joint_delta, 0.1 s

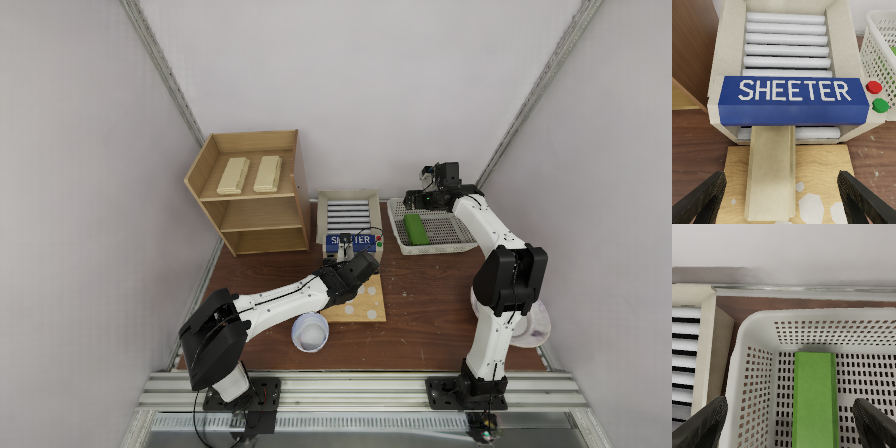R joints 3 120 112 -41 -5 3, 565 -259 191, 65 13 -75, 8 -99 -11, 90. L joints -55 99 69 -21 -38 -40, 340 14 146, 79 -4 -62, -2 -100 3, 89. Camera -42 39 795, 64 1 -77, 0 -100 -1

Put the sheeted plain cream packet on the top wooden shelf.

R489502435472534474501 L464519448523430437501
